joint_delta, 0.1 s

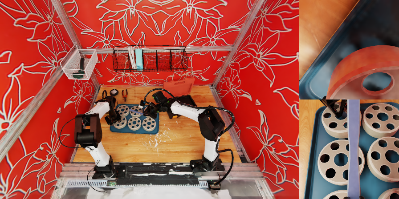R joints 40 109 81 -21 -30 -30, 330 71 132, 13 74 -66, 99 -17 0, 12. L joints -1 103 70 -56 0 -33, 319 298 45, 2 -1 -100, 52 -85 1, 41. Camera -143 45 865, 64 -2 -77, -5 -100 -2

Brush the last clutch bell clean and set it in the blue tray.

R500500500499500500488 L496513484515498506480
